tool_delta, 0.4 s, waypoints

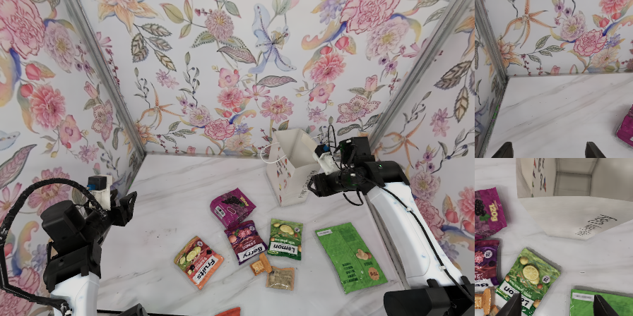R 267 565 420, -23 84 49, 94 5 35, 57. L -335 534 359, 13 28 95, 99 -1 -13, 58. Camera 834, 0 72 69, 100 0 0

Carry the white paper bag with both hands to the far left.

R602450532489508506499 L500500500500500500499
